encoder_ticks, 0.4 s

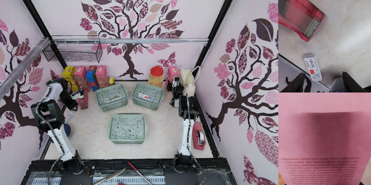R joints -7 139 79 60 -9 0, 631 -358 121, 100 3 1, 3 -100 1, 60. L joints 17 121 105 -76 0 58, 380 427 108, -3 0 -100, -64 -77 2, 66. Camera -128 -59 891, 64 -1 -77, -1 -100 0
1966,3630,2946,2734,1940,2043,60,2237,3425,3245,1184,2051,2707,66

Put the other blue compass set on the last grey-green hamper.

1966,3630,2946,2734,1940,2043,20,2318,3423,3197,1230,2018,2738,66
